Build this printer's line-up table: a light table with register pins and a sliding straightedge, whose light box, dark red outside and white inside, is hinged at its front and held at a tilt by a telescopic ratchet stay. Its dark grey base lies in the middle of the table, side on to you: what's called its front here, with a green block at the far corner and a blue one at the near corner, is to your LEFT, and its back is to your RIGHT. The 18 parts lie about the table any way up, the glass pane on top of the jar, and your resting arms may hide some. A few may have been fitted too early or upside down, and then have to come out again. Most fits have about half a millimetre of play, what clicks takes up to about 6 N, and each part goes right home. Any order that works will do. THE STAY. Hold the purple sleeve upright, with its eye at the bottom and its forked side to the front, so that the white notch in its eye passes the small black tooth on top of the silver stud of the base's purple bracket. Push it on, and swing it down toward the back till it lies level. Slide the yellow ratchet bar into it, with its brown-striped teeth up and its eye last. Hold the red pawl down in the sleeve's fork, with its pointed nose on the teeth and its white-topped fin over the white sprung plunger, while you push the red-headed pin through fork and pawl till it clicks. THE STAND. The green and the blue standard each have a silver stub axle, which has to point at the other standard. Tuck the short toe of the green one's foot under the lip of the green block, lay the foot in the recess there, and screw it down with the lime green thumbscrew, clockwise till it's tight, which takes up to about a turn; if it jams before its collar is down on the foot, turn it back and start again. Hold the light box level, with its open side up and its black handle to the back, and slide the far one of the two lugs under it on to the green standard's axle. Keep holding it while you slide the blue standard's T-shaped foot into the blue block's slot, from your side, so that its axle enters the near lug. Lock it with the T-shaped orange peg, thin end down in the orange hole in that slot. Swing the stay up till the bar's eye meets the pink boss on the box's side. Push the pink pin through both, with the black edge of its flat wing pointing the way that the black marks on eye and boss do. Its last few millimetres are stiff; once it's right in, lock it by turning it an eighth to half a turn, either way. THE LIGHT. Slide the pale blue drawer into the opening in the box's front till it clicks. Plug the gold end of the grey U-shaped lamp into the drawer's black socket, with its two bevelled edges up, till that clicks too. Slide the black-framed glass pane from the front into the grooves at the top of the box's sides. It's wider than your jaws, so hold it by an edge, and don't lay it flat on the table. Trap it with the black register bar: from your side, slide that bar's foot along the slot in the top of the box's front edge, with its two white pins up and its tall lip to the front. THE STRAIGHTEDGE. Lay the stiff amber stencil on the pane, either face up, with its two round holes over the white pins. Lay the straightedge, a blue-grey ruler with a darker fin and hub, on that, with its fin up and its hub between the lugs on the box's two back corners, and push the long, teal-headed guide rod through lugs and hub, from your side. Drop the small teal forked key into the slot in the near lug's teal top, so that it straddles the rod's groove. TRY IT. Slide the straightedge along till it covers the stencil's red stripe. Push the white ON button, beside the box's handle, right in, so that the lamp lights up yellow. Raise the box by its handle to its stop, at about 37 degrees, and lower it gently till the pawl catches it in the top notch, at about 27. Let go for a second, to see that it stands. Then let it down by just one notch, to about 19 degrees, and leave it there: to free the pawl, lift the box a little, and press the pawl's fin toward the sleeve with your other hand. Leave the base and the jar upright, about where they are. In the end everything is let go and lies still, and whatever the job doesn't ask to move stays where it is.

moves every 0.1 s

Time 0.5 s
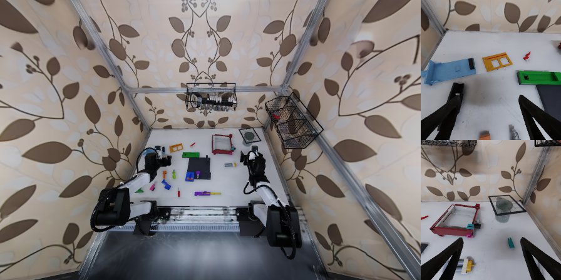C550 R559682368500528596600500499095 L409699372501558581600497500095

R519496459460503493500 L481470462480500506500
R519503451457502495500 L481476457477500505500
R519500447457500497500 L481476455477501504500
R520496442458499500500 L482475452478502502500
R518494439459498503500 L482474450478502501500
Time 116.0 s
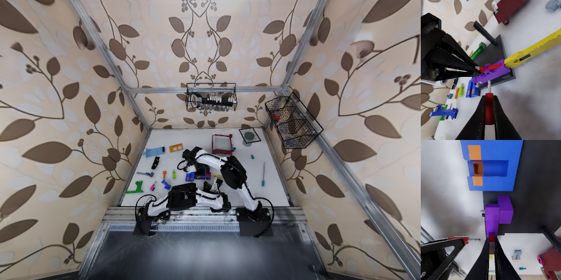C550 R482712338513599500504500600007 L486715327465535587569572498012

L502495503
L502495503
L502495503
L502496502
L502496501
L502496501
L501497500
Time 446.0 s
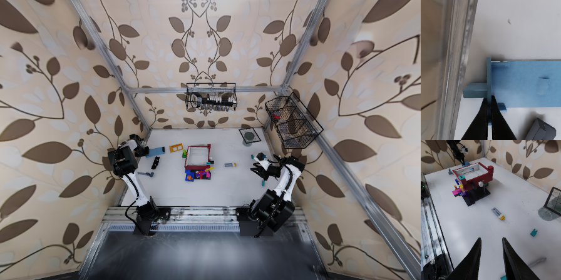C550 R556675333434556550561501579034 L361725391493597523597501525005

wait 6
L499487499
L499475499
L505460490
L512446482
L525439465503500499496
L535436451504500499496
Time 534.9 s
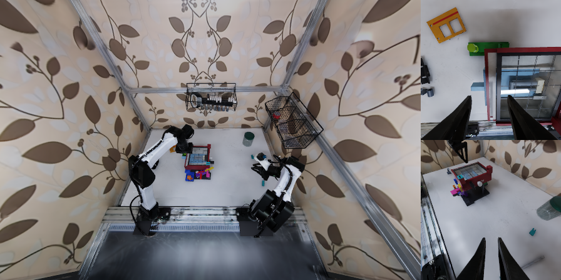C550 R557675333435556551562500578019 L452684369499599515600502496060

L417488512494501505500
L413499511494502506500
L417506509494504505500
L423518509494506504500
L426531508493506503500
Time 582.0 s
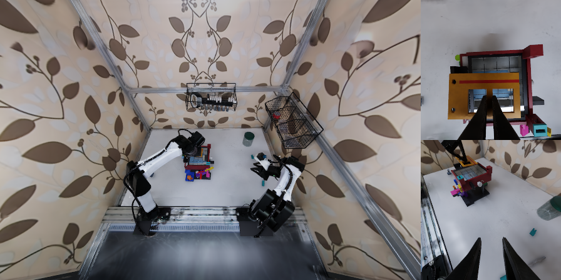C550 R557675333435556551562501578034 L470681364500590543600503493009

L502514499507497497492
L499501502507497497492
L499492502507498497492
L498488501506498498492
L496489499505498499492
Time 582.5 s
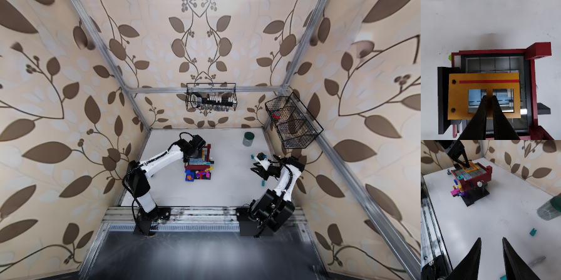C550 R557675333435556551562501578034 L472685365502589546600500495010

L494491497504498500492
L494491497503498500492
L495492497503498500492
L497496497
L499500497
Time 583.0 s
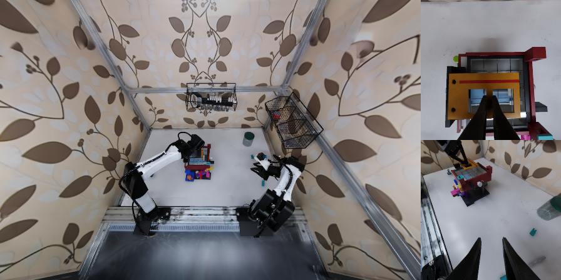C550 R557675333435556551562501578034 L470682365502587549600500497010

L500502499
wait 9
L499502499
L498502497
L498505497
L498508497
L498510498
L500509499
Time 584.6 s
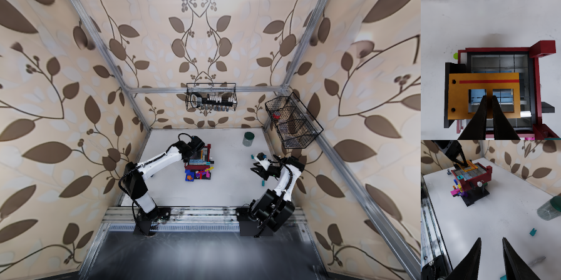C550 R557675333435556551562501578034 L469685364500588548600502497010

L501504500
hold
L501499501
hold
hold
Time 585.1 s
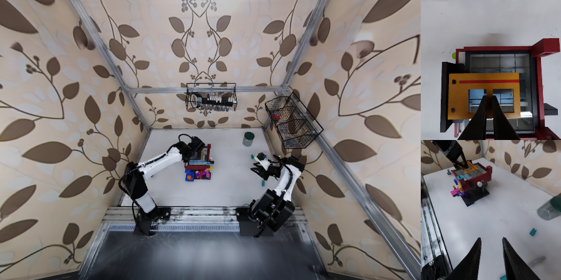C550 R557675333435556551562501578034 L469686364500588548600502497010

hold
L500497500
L500496500
L500496500
L500498500
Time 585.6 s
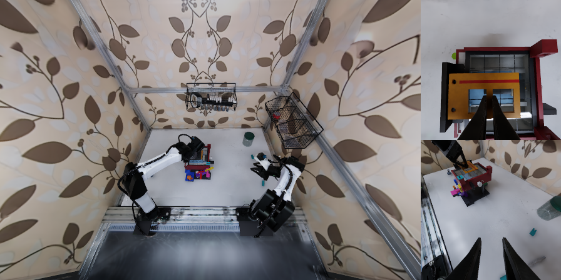C550 R557675333435556551562501578034 L470686364501587549600500497010

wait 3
L500501500
L500503500
L500504500
L500505500
L500505500
L501505500
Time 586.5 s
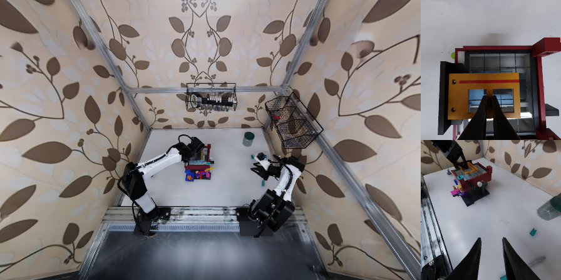C550 R557675333435556551562501578034 L470687364501587549600500497010

L501503501
L500502500
hold
hold
L500504500
L500505500
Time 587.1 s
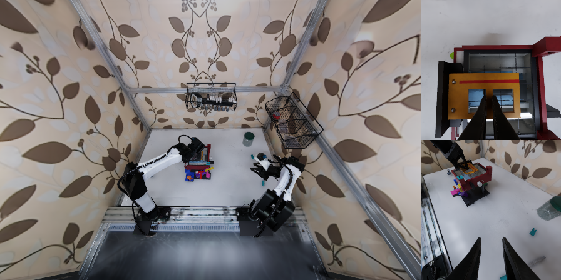C550 R557675333435556551562501578034 L470688364501587549600500497010

L500505500
L500502500
hold
hold
hold
L500500500500500500528
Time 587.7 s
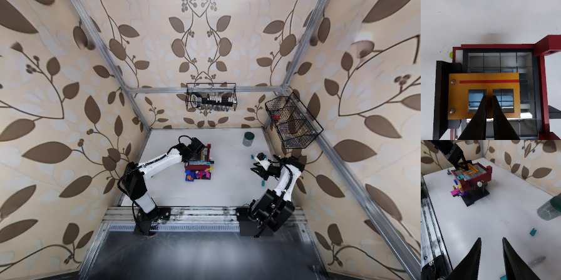C550 R557675333435556551562501578034 L470688364501587549600500497013

L500500500500500500528
L500499500500500500521
hold
L499489494
L498479488
L481467484497493499500
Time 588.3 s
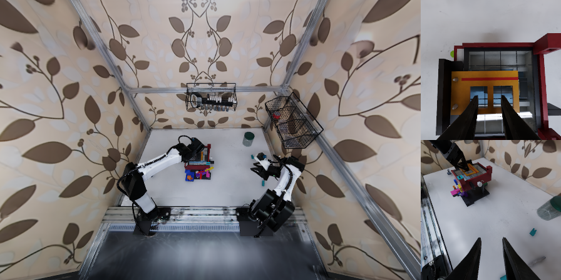C550 R557675333435556551562501578034 L469687362501588548600500497036

L464457483495486499500
L442456484491476498500
L426461484487470498500
L415475481483466498500
L414484476480465497500
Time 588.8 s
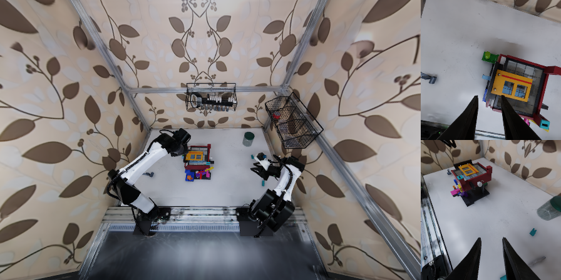C550 R557675333435556551562501578034 L446669361492590542595495530036

L415500473479464495500
L418509473480464493500
L425524473482466491500
L431537474483468490500
L439548477485470489500
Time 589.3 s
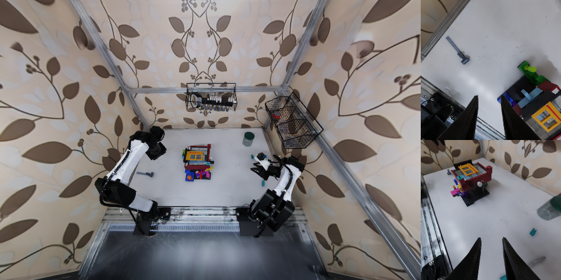C550 R557675333435556551562501578034 L411675354484597516568499573036

L446552484488472488500
L452556490493474488500
L454557495496475488500
L457560498497477488500
L457561502497478489500
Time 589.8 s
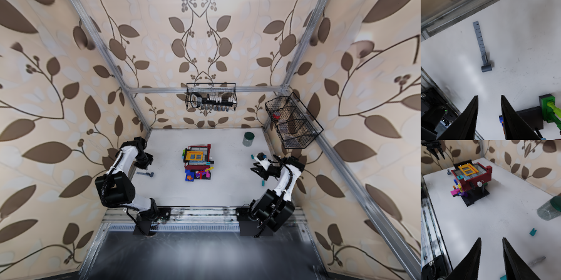C550 R557675333435556551562501578034 L387698347493600501534502594036

L464558503498481490500
L469552504499484491500
L484532504500491493500
L494517505501496495500
L503508503500500496500
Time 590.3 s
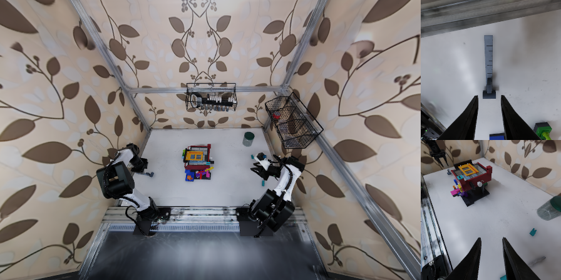C550 R557675333435556551562501578034 L376712349498600501517500599036

L505506500498500496500
L506507497497500496500
L506507496497500496500
L505506496497501496500
L504504496497500497500
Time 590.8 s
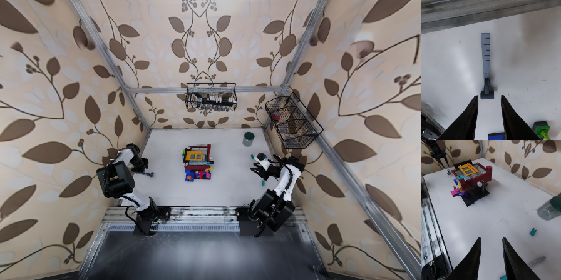C550 R557675333435556551562501578034 L377713349500600501517499599036

L503503496498500498500
L502501496
L501500497
L501500497
L501500498
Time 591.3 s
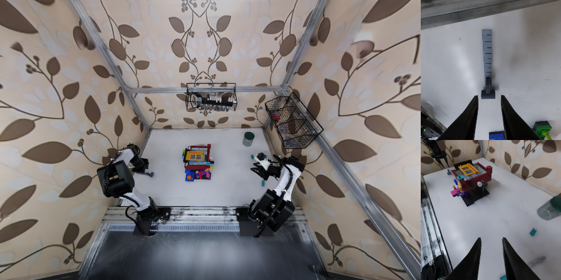C550 R557675333435556551562501578034 L377713349502600499517500599036

hold
hold
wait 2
L501507499499501501500
L502514497
L501514498
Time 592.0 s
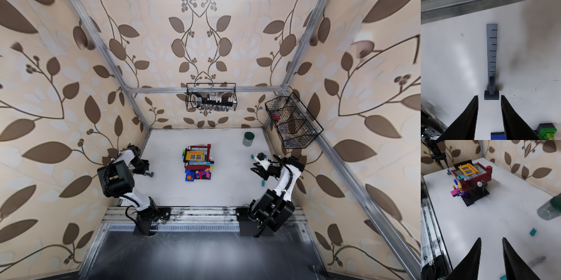C550 R557675333435556551562501578034 L378716346503600497517503599036

L499514503
L497512507502500502500
L497514507
L497511506
L497510507
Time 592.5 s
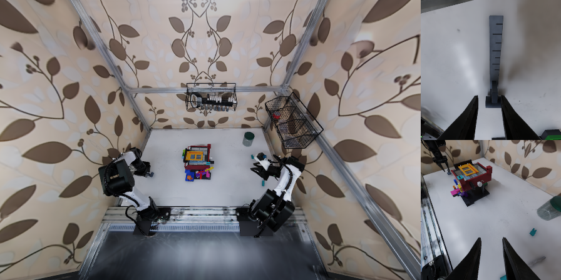C550 R557675333435556551562501578034 L379720346503600496517503599036

L497509507502501502500
L497511506
L497512505
L497510506
L497506506
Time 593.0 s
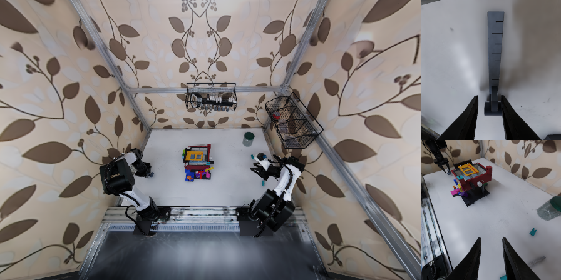C550 R557675333435556551562501578034 L379723346503600497517503599036

L497504506
L497503505
L497503505
L498503504
L498502503
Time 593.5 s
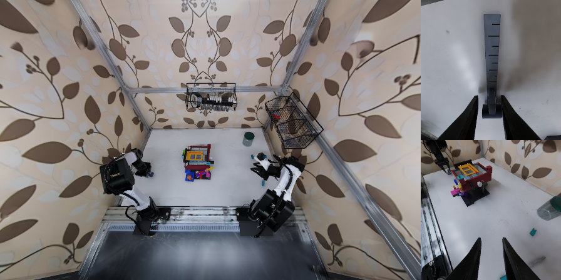C550 R557675333435556551562501578034 L378724347503600498517502599036

L498501502
hold
hold
hold
hold
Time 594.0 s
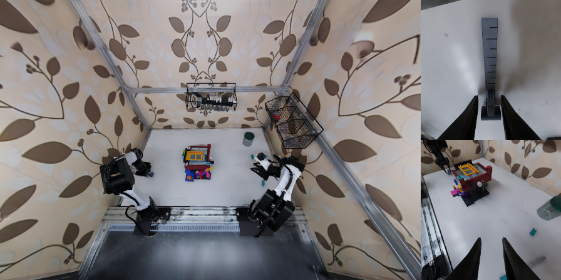C550 R557675333435556551562501578034 L378724347502600498518502598036

L501500500500500500464
L501500500500500500464
L500500500500499500486
L500500500500499500493
L500500500500499500493
L500500500500499500493
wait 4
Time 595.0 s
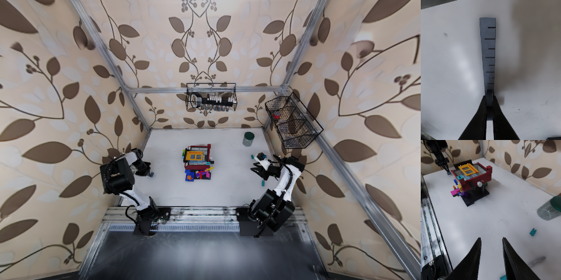C550 R557675333435556551562501578034 L378724347502600498518502598009

L500489499
L500478499
L508468506500495500493
L515460515501489500493
L531470530502479500493
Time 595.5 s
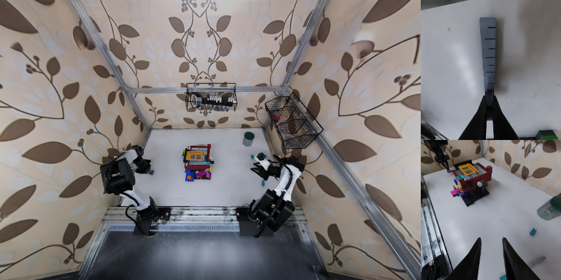C550 R557675333435556551562501578034 L381718351501600498513502599009

L542485536502469499493
L544498534500466498493
L538505530499465498493
L522502519499473498493
L509497510501482498493
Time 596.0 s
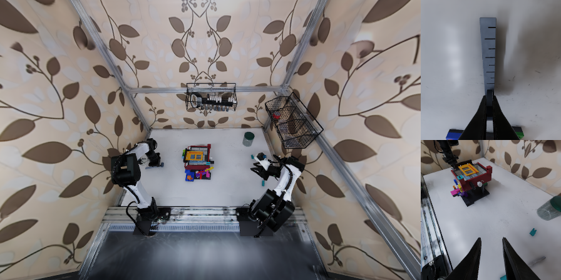C550 R557675333435556551562501578034 L396718363502600498482502598009

L501494504501489499493
L500494503501494499493
L500494503501496499493
L500494503
L500495502
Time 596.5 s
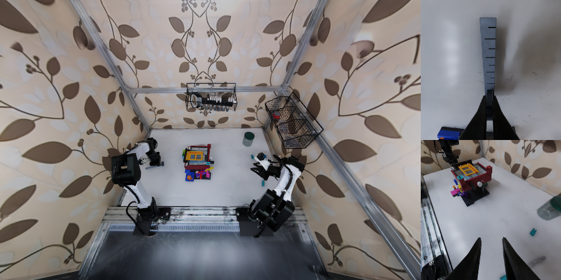C550 R557675333435556551562501578034 L396717364502600499475501597009

L500496500
L500498499
L500498498
hold
hold
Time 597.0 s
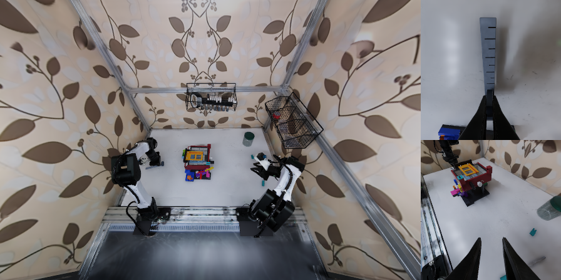C550 R557675333435556551562501578034 L396717363503600499475502597009

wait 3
L500504501501501499492
L500509501
L500513501
L500516500501501499492
L501517499
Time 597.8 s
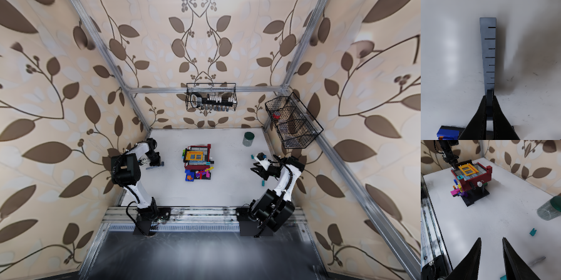C550 R557675333435556551562501578034 L396718364504600500474501597009

L500517500500501498492
L500517501
L500519500
L501519499
L502516498
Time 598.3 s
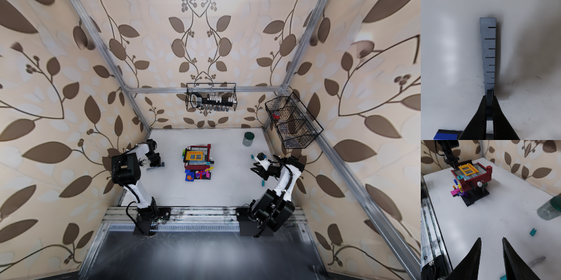C550 R557675333435556551562501578034 L396721364505600501474500597009

L501513499
L501511498
L501511497
L501511497
L501509497
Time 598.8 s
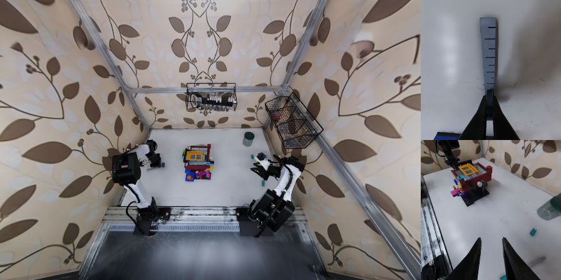C550 R557675333435556551562501578034 L396723364505600500475501597009

L501506499
L501503500
L501503500
R508511497493505497508 L500501500500500500516
R515523493486511495508 L500499500500500500516
R524538489477521492505 L500499500500500500513
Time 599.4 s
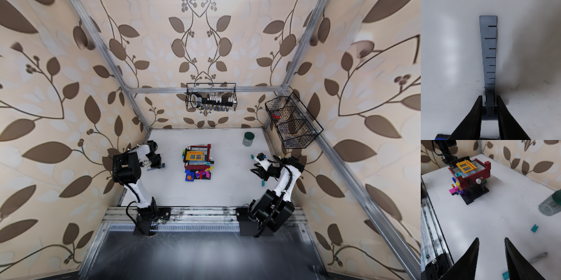C550 R558678332438560550566505575041 L396724363505600500475502597023

R532549486472529489500 L500496500
R538553486472536487500 L500493500
R543555487473541486500 L500490500
R546553489478546486500 L500487500
R548551490482550485500 L499483499
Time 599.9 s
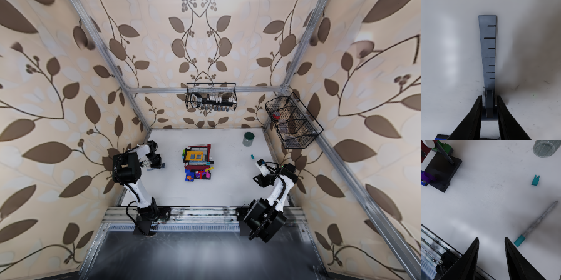C550 R566698326467582546591516537042 L396724363505600500475502597023

R549548491487552485500 L499480500
R550544493492553485500 L499476501
R549537496497551486500 L499473501
R546531498501548486500 L499471500501500500500
R537515504503534488500 L499468499502503499500
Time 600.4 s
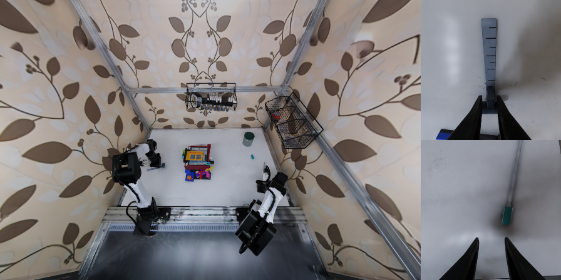C550 R577717320503591542598506480042 L396721363506600498476503597023

R529503507504521490500 L500465498503506498500
R523494510505512492500 L501463495504513496500
R517495508504507493500 L502462493505519494500
R513496507503504494500 L504461490508530491500
R512496506502503495500 L506461487510538489500
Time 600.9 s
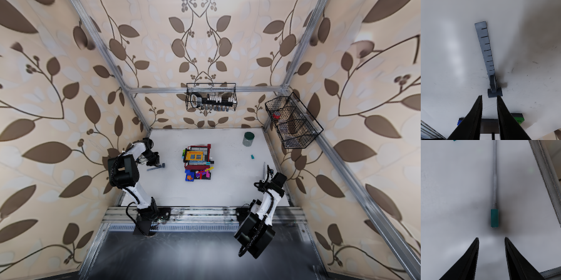C550 R582717322514589543594501467042 L396713362513599500497500600023

R509497505502502496500 L508460485514545488500
R506498504501501497500 L511460483517549488500
R503499503 L513462482521551488500
L514463480523552489500
L514464480526551490500
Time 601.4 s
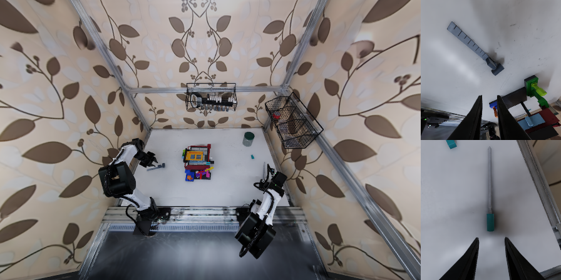C550 R584716323518588544594499466042 L397702356530595510549476584024

L515464481529551492500
L515464482532550494500
L516463482535549496500
L516463483537547498500
L516463483539546499500
